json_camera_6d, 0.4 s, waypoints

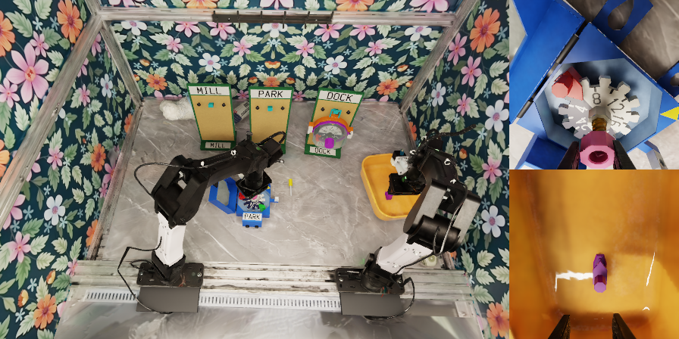R 475 75 1011, -2 40 92, 100 -3 4, 33. L -3 84 1022, -1 52 85, 82 -49 31, 25. Camera 990, 0 -51 -86
{"right": {"position": [0.475, 0.075, 1.011], "rotation": [-0.040, -0.916, 0.399, 0.999, -0.028, 0.036], "gripper": 0.033}, "left": {"position": [-0.003, 0.084, 1.022], "rotation": [-0.576, -0.698, 0.425, 0.817, -0.489, 0.305], "gripper": 0.025}}

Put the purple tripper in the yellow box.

{"right": {"position": [0.456, 0.048, 0.963], "rotation": [-0.150, -0.930, 0.336, 0.988, -0.130, 0.082], "gripper": 0.034}, "left": {"position": [-0.004, 0.086, 1.027], "rotation": [-0.577, -0.698, 0.424, 0.817, -0.491, 0.303], "gripper": 0.019}}
